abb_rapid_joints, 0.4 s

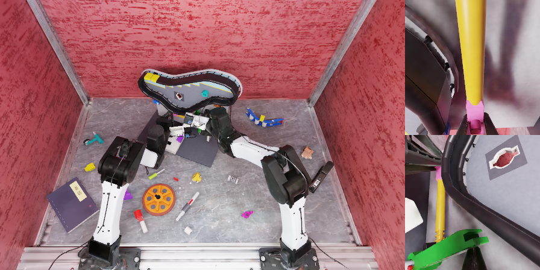R joints 31 119 81 16 3 -57, 522 -5 160, 83 42 -38, 52 -31 80, 0. L joints -18 135 67 66 -7 90, 570 135 107, 98 -21 -1, -1 2 -100, 14. Camera -132 21 962, 57 -3 -82, -1 -100 3
T_ROB_R: MoveAbsJ [31.2,119.3,80.6,16.4,3.4,-57.1], vmax, fine, tool0;
T_ROB_R: g_MoveTo 0.0;
T_ROB_L: MoveAbsJ [-18.0,134.6,67.1,66.4,-7.4,90.4], vmax, fine, tool0;
T_ROB_L: g_MoveTo 14.3;

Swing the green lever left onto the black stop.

T_ROB_L: MoveAbsJ [-19.3,134.6,67.1,66.8,-8.9,90.3], vmax, fine, tool0;
T_ROB_L: g_MoveTo 0.0;
